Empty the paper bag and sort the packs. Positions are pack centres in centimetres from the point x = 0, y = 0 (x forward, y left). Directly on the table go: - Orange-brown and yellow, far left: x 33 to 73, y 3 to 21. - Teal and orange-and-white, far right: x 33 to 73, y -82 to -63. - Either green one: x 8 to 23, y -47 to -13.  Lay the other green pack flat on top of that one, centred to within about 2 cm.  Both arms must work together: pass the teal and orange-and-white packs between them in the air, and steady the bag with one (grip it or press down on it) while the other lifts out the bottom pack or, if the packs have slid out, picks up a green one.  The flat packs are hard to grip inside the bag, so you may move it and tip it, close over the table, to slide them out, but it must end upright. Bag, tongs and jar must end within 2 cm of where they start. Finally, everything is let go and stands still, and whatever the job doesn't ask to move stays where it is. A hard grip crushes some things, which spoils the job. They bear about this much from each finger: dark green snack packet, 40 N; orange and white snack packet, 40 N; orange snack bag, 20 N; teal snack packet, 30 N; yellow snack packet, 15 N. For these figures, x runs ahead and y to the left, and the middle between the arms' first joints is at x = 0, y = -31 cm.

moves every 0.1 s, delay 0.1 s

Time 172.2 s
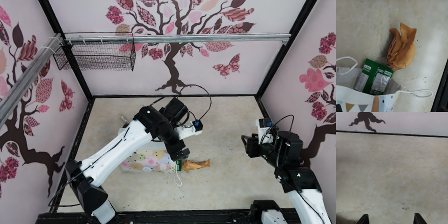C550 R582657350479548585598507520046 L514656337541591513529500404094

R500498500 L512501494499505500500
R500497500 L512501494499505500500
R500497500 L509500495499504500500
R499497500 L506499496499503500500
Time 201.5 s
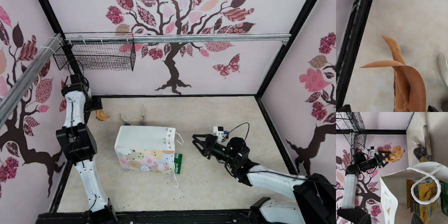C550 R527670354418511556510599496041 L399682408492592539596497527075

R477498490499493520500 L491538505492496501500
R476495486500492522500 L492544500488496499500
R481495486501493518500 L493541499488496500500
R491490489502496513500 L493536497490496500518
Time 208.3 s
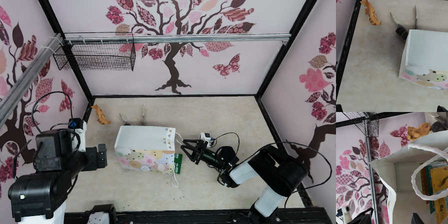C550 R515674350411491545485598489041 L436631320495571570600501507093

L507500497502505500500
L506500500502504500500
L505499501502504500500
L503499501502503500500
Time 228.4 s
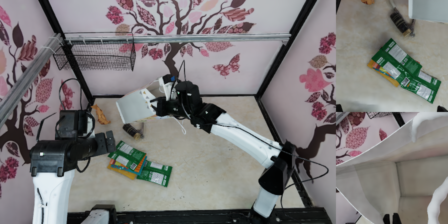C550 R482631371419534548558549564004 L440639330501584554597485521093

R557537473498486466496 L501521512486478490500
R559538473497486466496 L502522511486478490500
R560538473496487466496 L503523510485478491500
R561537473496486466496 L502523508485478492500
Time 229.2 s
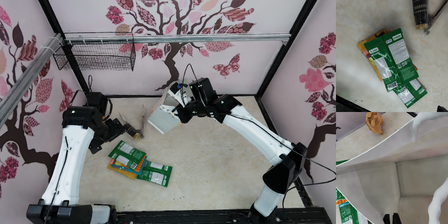C550 R506646372435565538557509582004 L443655343501596527578482561093

R560530466490481469496 L504526501483477496500
R558533465487481469496 L504525500483477497500
R547532464485485475496 L503517496487482498500
R544531462483485476496 L502516493488484499500
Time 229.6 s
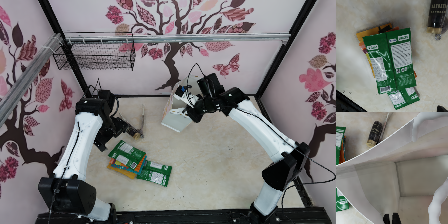C550 R516648373443574535546493588004 L444663347501599515565488575093

R542527461483486478496 L502514491488485500500
R542523462483486479496 L502515492487485500500
R538520462483490482496 L502513491488488500500
R535518460482491484496 L501507489491492500500
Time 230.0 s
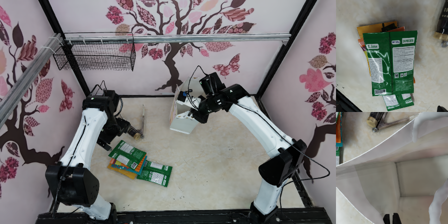C550 R523654373451582528532487594004 L445668350501600506553495585093

R533516459481492485496 L500501487494495500500
R533515460481493486496 L500499487495497500500
R533515460481493486496 L500499487495497501500
R532515459481493486496 L499499487495498501500
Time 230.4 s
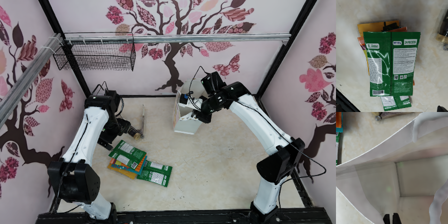C550 R527655373455586525524485596004 L445669350501600504549496587093

R531514459481493486496 L499499488495498501500
R530513459481494487496 L499499490496499501500
R528512459481497488496 L499499494
R526510459481499489496 L499500497
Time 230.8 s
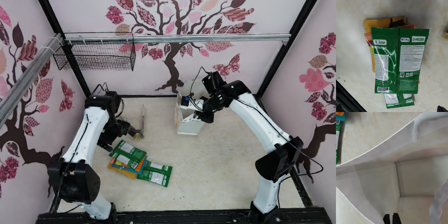C550 R529657373457588522517484597004 L445669348501600500548500588093

R524509459481500490496
R524509460481500491496
R523509461481500491496
R523509461481501491496
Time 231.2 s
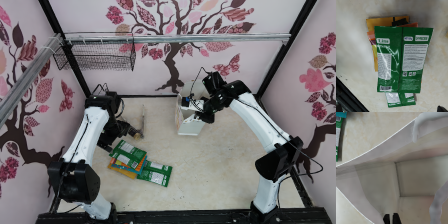C550 R530657372458588521515484598004 L445669347501600499547501588093

R522509461481501491496
R519510462482500491496
R518511465483500492496
R516511468485500493496
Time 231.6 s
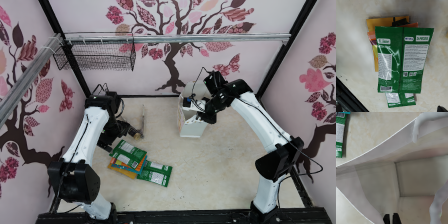C550 R532657370460590518515488598004 L445669347500600499547501588093

R514510472486500494496
R512509475488500494496
R510507478490500495496
R508506482492500496496
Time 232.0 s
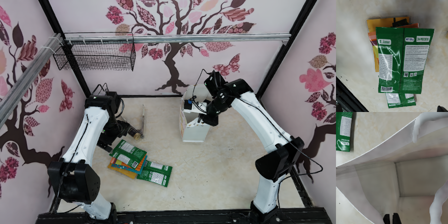C550 R534658367462592512515493599004 L445669347500600499547501588093

R506504486494500497496
R504503490495500498496
R502502493497500499496
R501501496
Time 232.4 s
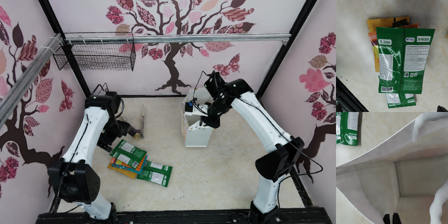C550 R536659363465593507515498599004 L445669347500600499547501588093

hold
hold
hold
hold
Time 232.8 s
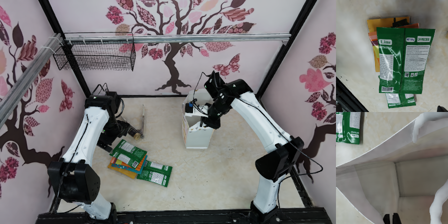C550 R536660362466594505515500599004 L445669347500600499547501588093

hold
R499498501
R499498501
R499498501
R499498501
R499498501
R498504507499501500496 L506513503502500502500
R498510513497502500496 L512527506503501504500
R497511513496502500496 L511527505502500504500
R498515515495502499496 L511529508503499505500
R499516513494502499496 L509526511505498505500
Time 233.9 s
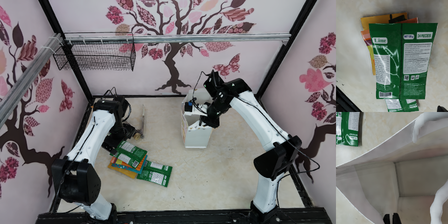C550 R535661364465593505515501599004 L449676348497600500551501586093

R500513512494502499496 L508529509504498505500
R501510508495501499496 L506521507503498504500
R501509506495501499496 L502519506503497503500
R501509504495500499496 L499519504501497502500
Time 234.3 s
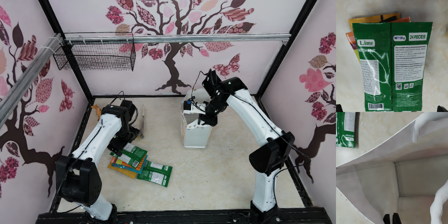C550 R535663367465594503517503599004 L452682350493600504551500586093

R501510505495500499496 L499521501500497502500
R502510505495500499496 L499519501
R502510505495500499496 L500517500
R502509504495500499496 L500516499
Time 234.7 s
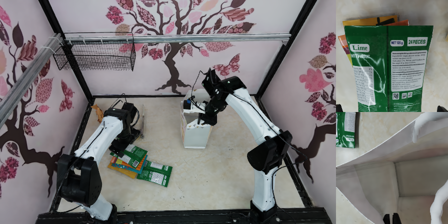C550 R535663368465594501517505598004 L452686351492600506550499586093

R501509504495500499496 L500516499
R502510503495499499496 L499517499
R502510503496499498496 L499515498
R502509502496499498496 L499512498
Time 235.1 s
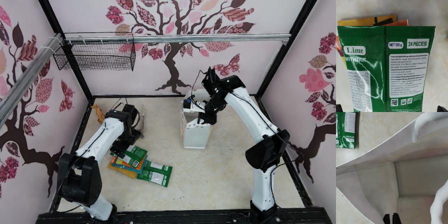C550 R534664369464593500518507598004 L452688351492599507550498587093

R502508502497499499496 L499510497
R502508502497499499496 L499509497497499501500
R502509502497499499496 L498509496497499501500
R501508502497500498496 L498509496497499501500
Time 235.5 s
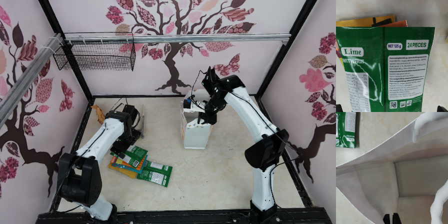C550 R535664369465593499517508598004 L452689352492599508550497587093

R501505501 L498508496497499501500
L499505497
R501502499 L499502499
R501502499
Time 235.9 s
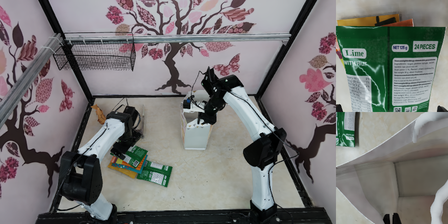C550 R535666370465594497517510598004 L452691351491600505549500587093

R501502499
R501502499
R501502499
R501502499
R501502499
R501502499
hold
L501508502
L503515504
L502518504
L503516504
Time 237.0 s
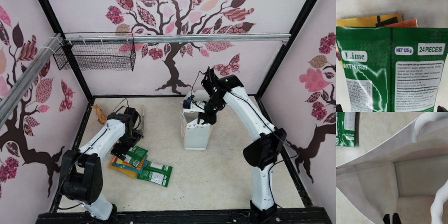C550 R535666370465594497517510598004 L452694351491600504549501587093

L502512503
L501511501
L501509500
L501508499
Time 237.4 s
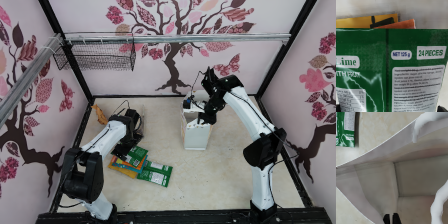C550 R535666370465594497517510598004 L452697352491599505549500587093

L501507499499500500495
L501506498499500500495
L501506498499500500490
L500506498499500500490
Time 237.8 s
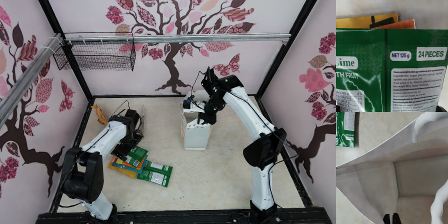C550 R535666370465594497517510598004 L452697352491599506549499587090

L500505498498500500490
L500504498498500500495
L500504498498500500495
L500504499499500500495
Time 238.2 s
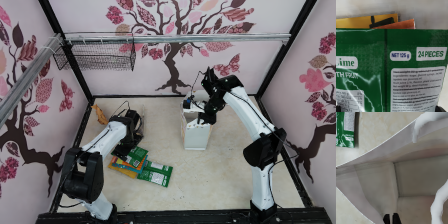C550 R535666370465594497517510598004 L452698352491599506549499587089

L501504499499500500505
L501503498
L500503498
L500491498
L500478498
L508467495
L516457492500498500500
L528461487501497499500
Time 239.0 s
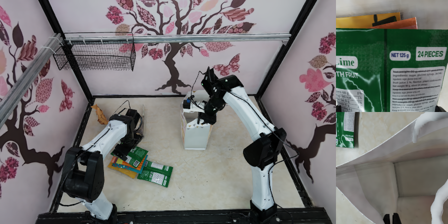C550 R535666370465594497517509598004 L453696351490599503549502587089

L535470483502495499500
L537479478502494499500
L526480484503493499500
L526481485504492498500
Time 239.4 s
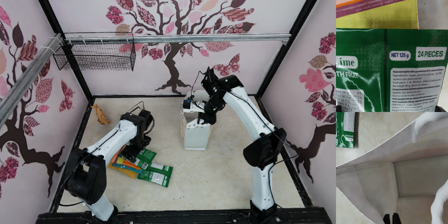C550 R535666370465594497517509598004 L465692345489599501549504587089

L529481485504492498500
L535482481504492498500
L528482486504493498500
L528484487504492498500
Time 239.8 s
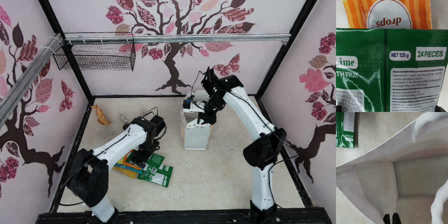C550 R535666370465594497517509598004 L475692339488599501546504589089

L531486487504491497500
L535487486503492497500
L530486489503494497500
L521492495503494496500
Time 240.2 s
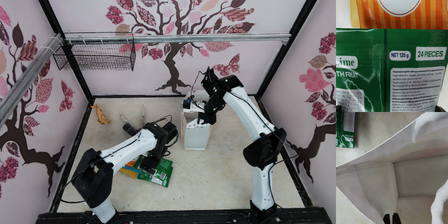C550 R535666370465594497517509598004 L484693334487599502542504591089

L514498498503494496500
L512502499503496496500
L511505499502497497500
L510503499502498497500
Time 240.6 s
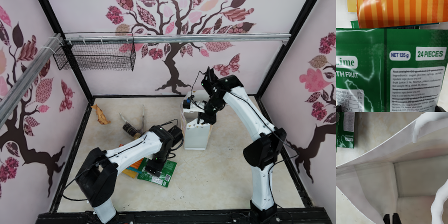C550 R535666370465594497517509598004 L488696332487599502538503592089

L510500500502498496500
L509498500502499496500
L508498500502499496500
L508498499501500497500
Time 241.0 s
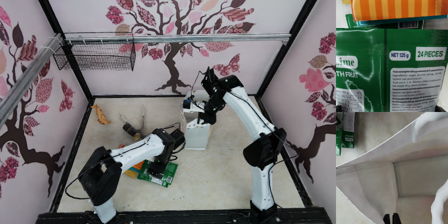C550 R535666370465594497517509598004 L489700332487599503537502593089

L508498499501500497500
L507495500501500497500
L506493500501499497500
L505491500501499497500
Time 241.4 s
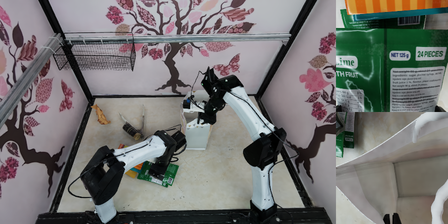C550 R535666370465594497517509598004 L490702332487599503537502593089

L504490500501500497500
L504489500501500497500
L504489499501500497500
L503490499501500497500
L503490500501500497500
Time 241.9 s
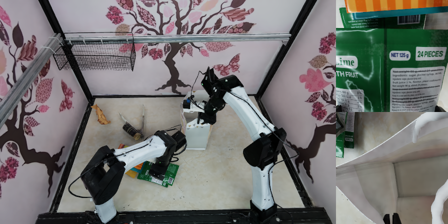C550 R535666370465594497517509598004 L491702332487599503537502593089

L502490500501500497500
L502491501
L501492501
L501495502
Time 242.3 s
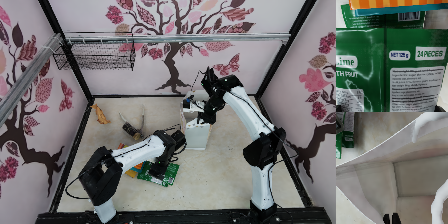C550 R535666370465594497517509598004 L491700331490599503537501593088

L501498501
hold
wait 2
R500501500500499500519 L500508500
R500501501500499499519 L499516499
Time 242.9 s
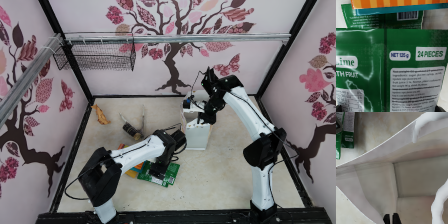C550 R535666370465594497517509598006 L491700332490599503537500593088

R500500502501499499538 L498522499500499500500
R498496504503499500525 L496527499
R496493506505498501522 L492523501500498500500
R496492506505498502510 L489518503500497500500
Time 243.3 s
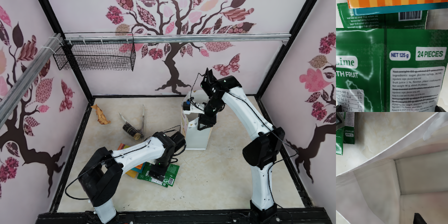C550 R536668369468595494518512598048 L491703331490599504537500593088

R496492506505498502505 L486514504500497500500
R496492506505498503500 L483511505500497500500
R497479505511497504500 L487510503
R499466504518496505500 L491511502
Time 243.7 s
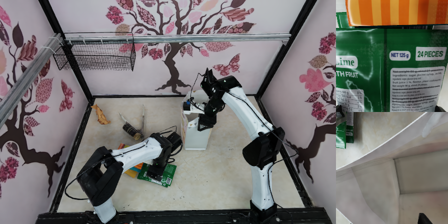C550 R536668370469595495517511598054 L487706332490599503533500594088

R501452502523496505500 L495510500
R503438499526497506500 L496509500
R501440499524497506500 L496508500
R501443495523496505500 L496508499499501501514
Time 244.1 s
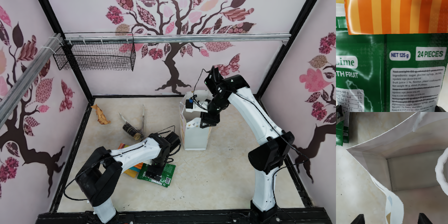C550 R538660369467594507515498599054 L487706333491600504533500595088

R502445493523495504500 L496508499499501501505
R501450493522495504500 L496508499
R503455485524490504500 L496507499
R505464478525486503500 L496506499
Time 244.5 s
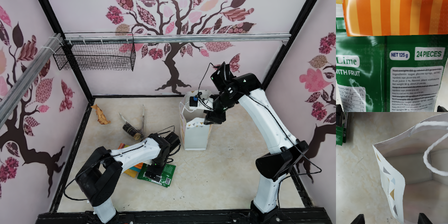C550 R540649366466592520511483598054 L487707333491600504533499594093

R506474472526482501505 L497494499
R505477474528481501505 L498483498
R503481475530480501505 L498472498
R503485476531481501500 L499463499
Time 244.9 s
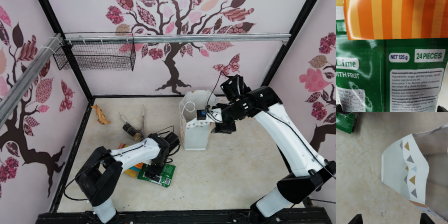C550 R544647354464589528495469595059 L486707333491600503534500594093

R500487481529483502500 L491457502500499499500
R498487486527485502500 L480456502499499498500
R496487491525487503500 L472456501
R495487497521490503500 L478465499498500499500
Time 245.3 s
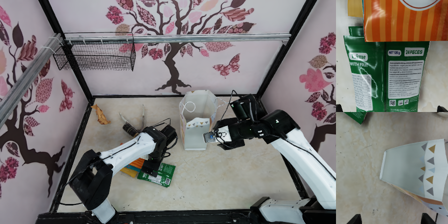C550 R548650343461585537478453585061 L483696334492600504532499595093

R495490495520490504500 L478469503498501498500
R495492493521490504500 L475472507497501498500
R495496488521488503500 L470470513498500497500
R495489493519491504500 L479474510499502497500
